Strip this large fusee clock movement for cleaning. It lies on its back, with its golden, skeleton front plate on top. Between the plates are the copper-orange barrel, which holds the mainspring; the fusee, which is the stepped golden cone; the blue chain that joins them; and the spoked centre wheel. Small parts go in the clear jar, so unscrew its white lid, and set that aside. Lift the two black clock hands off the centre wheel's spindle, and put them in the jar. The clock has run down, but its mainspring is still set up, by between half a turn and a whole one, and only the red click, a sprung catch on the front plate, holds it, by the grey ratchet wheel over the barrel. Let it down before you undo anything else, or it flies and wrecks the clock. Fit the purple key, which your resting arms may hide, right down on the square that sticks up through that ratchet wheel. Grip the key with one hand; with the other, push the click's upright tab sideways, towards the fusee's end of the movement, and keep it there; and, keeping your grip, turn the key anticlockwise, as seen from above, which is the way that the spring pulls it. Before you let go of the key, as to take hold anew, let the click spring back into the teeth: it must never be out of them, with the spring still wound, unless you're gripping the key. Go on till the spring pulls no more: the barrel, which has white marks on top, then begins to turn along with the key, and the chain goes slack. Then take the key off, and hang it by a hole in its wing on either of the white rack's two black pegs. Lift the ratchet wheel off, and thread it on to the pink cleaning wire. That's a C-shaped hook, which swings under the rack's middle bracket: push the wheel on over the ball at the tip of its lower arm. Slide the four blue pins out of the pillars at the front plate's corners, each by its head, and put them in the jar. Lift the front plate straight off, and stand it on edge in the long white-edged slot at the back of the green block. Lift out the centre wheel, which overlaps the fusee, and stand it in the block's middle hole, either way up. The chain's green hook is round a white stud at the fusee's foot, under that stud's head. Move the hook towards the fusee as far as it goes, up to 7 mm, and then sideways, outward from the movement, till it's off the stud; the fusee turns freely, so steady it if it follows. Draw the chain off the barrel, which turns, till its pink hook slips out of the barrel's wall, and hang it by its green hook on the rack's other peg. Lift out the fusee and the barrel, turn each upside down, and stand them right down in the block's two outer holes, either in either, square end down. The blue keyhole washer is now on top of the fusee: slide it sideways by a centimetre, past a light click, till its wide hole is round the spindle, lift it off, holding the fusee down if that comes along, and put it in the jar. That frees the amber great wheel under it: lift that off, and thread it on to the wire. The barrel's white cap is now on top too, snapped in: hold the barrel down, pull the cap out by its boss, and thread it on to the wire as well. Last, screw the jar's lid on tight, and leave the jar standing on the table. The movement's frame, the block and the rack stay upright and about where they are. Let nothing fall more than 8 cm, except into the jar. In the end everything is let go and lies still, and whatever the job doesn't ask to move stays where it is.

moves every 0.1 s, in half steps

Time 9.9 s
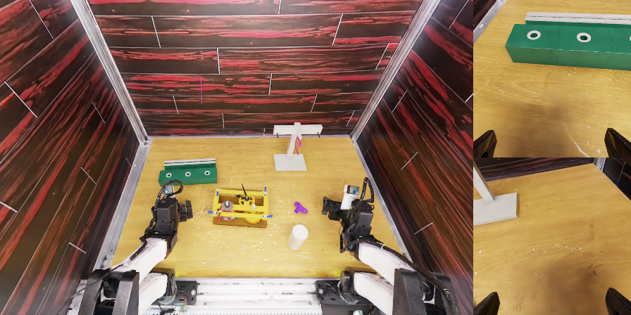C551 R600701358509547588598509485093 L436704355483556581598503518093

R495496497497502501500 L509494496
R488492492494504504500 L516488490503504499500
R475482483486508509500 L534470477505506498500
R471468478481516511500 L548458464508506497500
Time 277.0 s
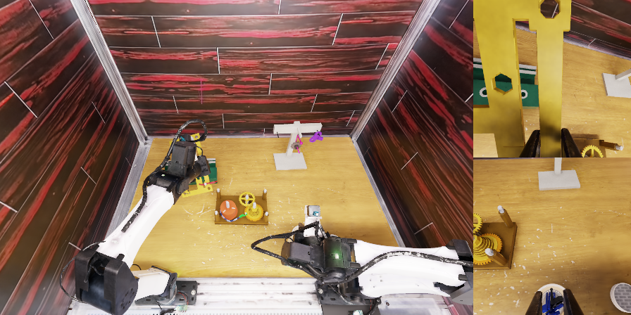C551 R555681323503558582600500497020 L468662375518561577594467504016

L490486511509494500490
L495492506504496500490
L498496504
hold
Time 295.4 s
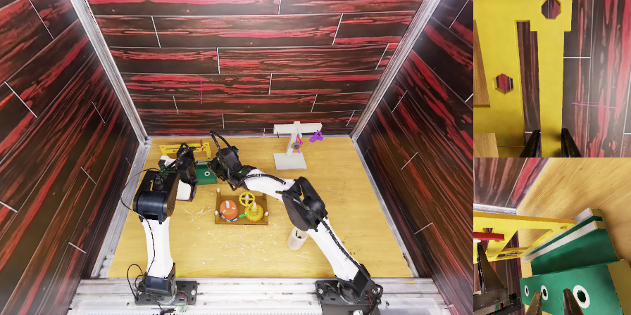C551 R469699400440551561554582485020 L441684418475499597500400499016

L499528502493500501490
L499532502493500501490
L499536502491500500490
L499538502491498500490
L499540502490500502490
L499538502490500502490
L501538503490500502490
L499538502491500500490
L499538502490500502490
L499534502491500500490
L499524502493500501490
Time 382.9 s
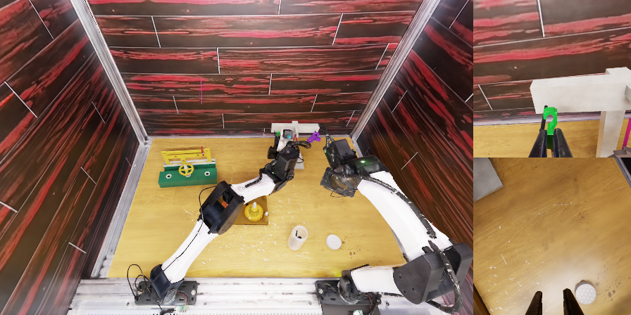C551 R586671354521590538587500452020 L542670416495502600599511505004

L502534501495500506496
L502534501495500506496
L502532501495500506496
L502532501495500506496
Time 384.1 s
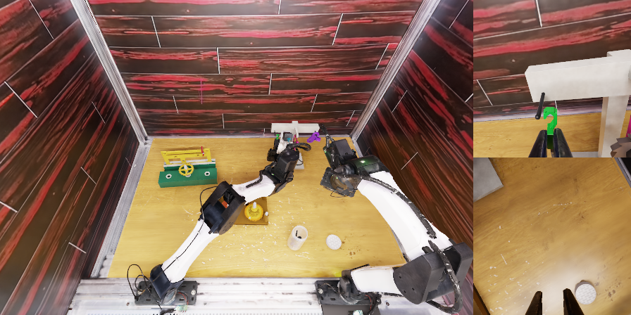C551 R586671354521590538587500452020 L542674416494505600599515505004

L500494500
L500494500
L501494503
L500494504501504498496
L500494509498508499496
L498492513498512499496
L499490511498514499496
L501484507499514497496
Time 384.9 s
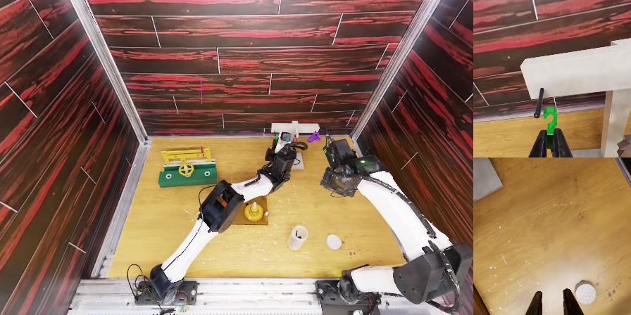C551 R586671354521590538587500452020 L541678418498508600599517501004

L505472503503510495496
L507460499504508493496
L506456496506506492496
L505456496506504492496
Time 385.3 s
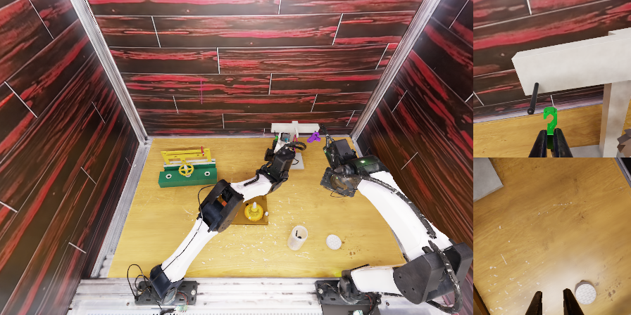C551 R586671354521590538587500452020 L542679419501509600598517497004

L502456496506502492496
L500456496506502492496
L500456496505502494496
L500456496505500494496
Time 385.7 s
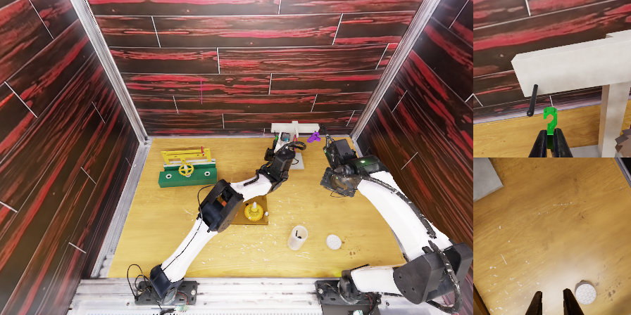C551 R586671354521590538587500452020 L542678418502509600599517497004

L499462497505500494496
L499476497505500496496
L501492498
hold
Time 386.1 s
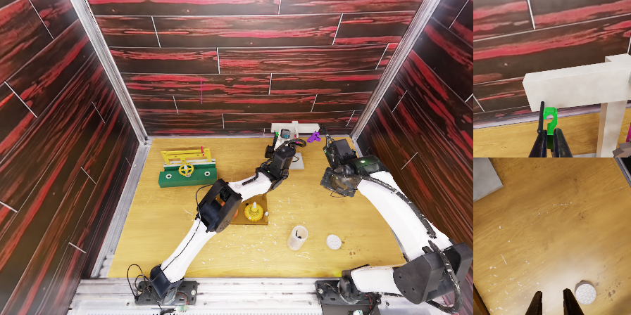C551 R586671354521590538587500452020 L542673418502506600599514497004

L502504501
L502504501
L502504501
L502504501
L502504501
L502504501
hold
L502504501
hold
L502502501
L500502500
L497502501
L496500500
L491500500
L489498499
L487498500
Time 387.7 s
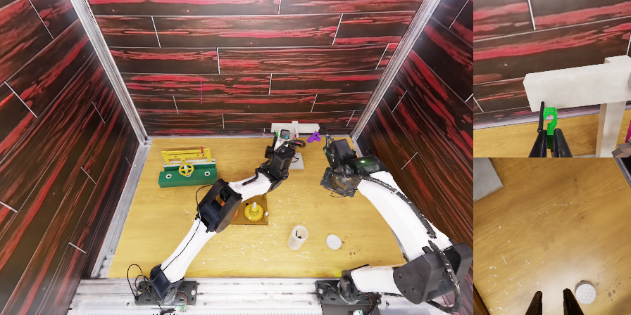C551 R586671354521590538587500452020 L542673418503505600599513497004

L485498499498498504496
L484498501
L484496501495498504496
L484494501
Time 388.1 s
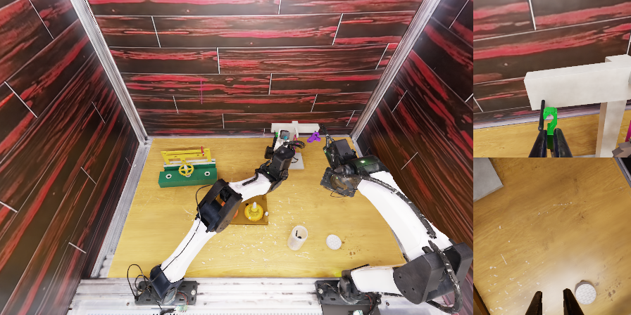C551 R586671354521590538587500452020 L541673418503505600599513497004

L484494501495498504496
L484496501495498504496
L484496501495498504496
L487496500
L488502501
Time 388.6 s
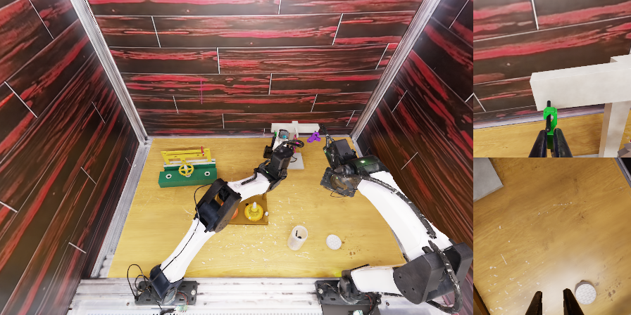C551 R586671354521590538587500452020 L540673418502505600599513497004

L496508500
L498512499
L498510499
L498512499
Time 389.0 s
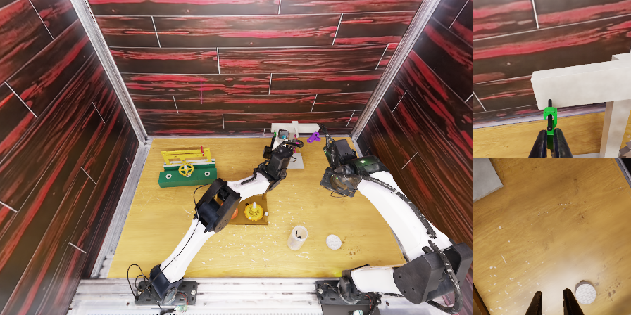C551 R586671354521590538587500452020 L540673418502506600599514497004

L498510499
L500506500
hold
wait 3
L500504500500500500516
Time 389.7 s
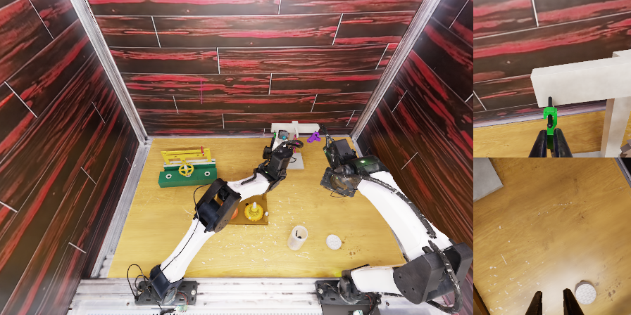C551 R586671354521590538587500452020 L540674418502506600599514497005

L500504500500500500516
L500502500500500500513
hold
hold
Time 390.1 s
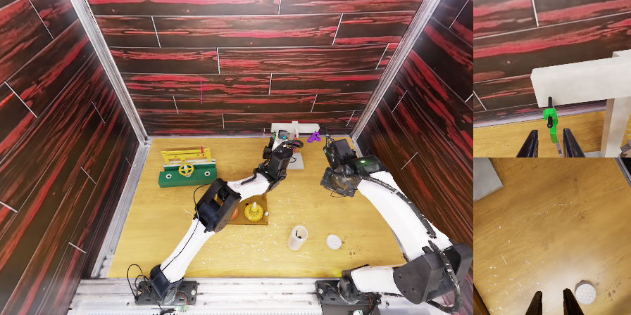C551 R586671354521590538587500452020 L540674418502506600599514497019

hold
L502502492
L505502487
L505502473
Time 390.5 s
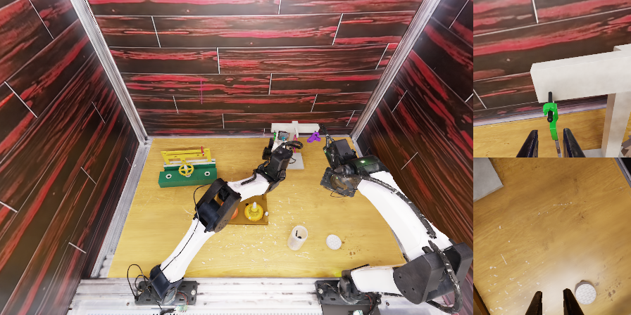C551 R586671354521590538587500452020 L539676418502507600599515497019

L504492462
L501482449
L508474437505500496500
L506472436501504489500
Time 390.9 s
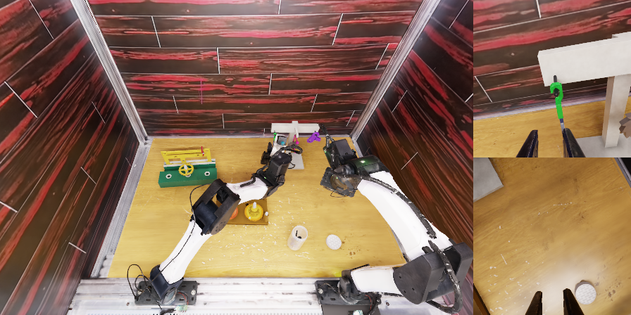C551 R586671354521590538587500452020 L538676411502509600599516496019

L499474441498506486500
L483474460489510477500
L472474472484514469500
R487504498499498502500 L470478480479520462500
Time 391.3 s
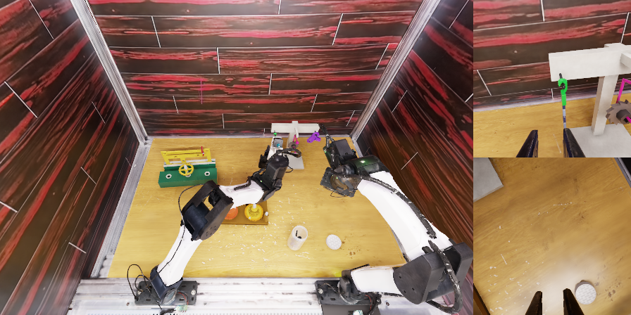C551 R586671354521590538587500452020 L534672404507512599599506492019

R476506494498496504500 L464486486473524461500
R451510491495492506500 L464498491470526462500
R427516485494490508500 L470508489467528463500
R435516487492492507500 L488516487473524473500
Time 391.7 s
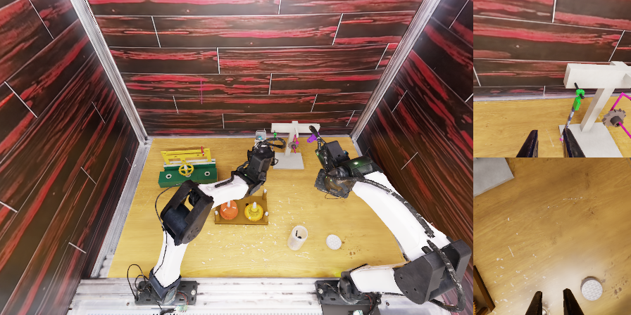C551 R579672353518591538590501457020 L526667404519519596597485483019

R430518487492494507500 L495520484474524476500
R428518488491496509500 L497520483475524478500
R412516488491494509500 L489516483473524477500
R434510493494498508500 L493508487480516483500
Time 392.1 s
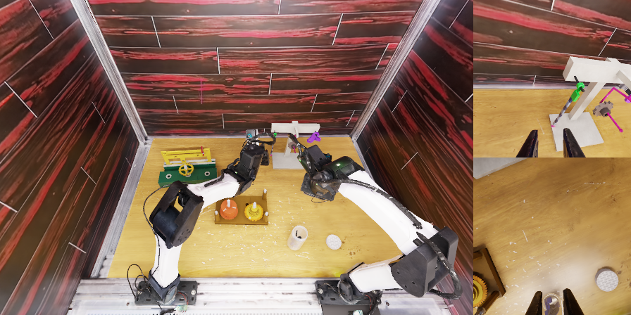C551 R567675351514593535593501462020 L523667402530525592593472477019

R436512494494500508506 L491504486481516481500
R432514492493500505506 L493506483479518480500
R415516495493498505500 L484512483475522478500
R436514494493498505500 L488510489481516484500
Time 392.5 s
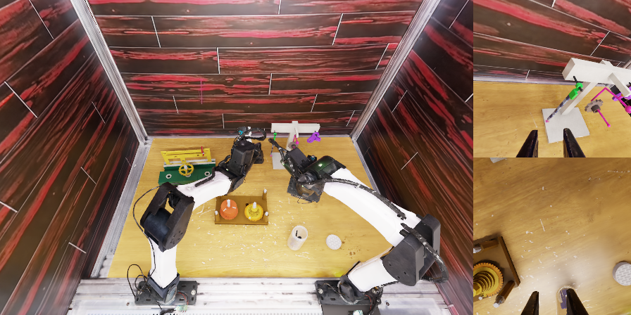C551 R556677351511594533594501465025 L519666402539528588588461474019

R440516494493500505500 L488506487481518481500
R433518495493500505500 L494508481479520480500
R416520497493498505500 L489508478475522478500
R433520495494498504500 L489506486481516484500
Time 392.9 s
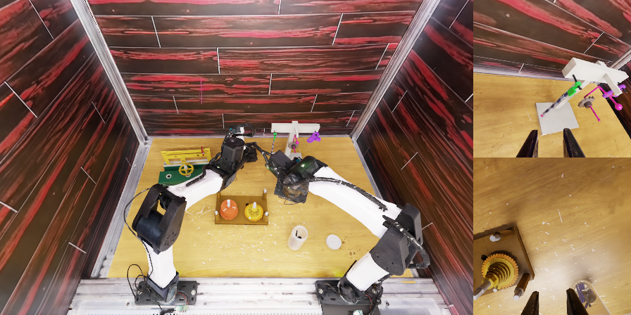C551 R545680350509595531595501468025 L515665401547530583582450471019

R437522495494500504500 L490504484481518481500
R432522497494500504500 L492506480479520480500
R415526499494498504500 L486508479475522478500
R410534496492496503500 L479502480475522474500
